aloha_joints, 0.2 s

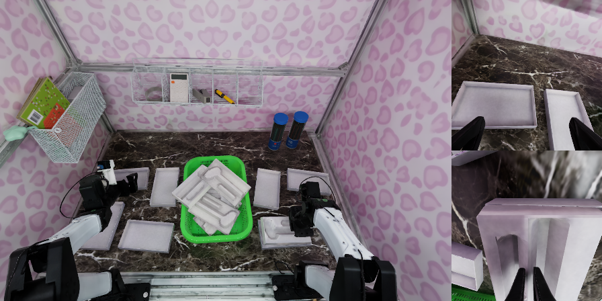R joints -8 65 34 -49 -7 83, 192 -309 57, 17 8 -98, -99 1 -17, 8. L joints 12 76 29 22 15 -5, 382 337 145, 91 -8 -41, 0 -98 18, 91. Camera -109 -32 876, 64 -4 -77, -5 -100 1
[0.208, 1.332, 0.506, 0.390, 0.261, -0.079, 1.00, -0.139, 1.143, 0.588, -0.850, -0.117, 1.451, 0.08]

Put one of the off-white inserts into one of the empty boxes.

[0.208, 1.332, 0.506, 0.390, 0.261, -0.079, 1.00, -0.137, 1.141, 0.587, -0.853, -0.111, 1.440, 0.00]
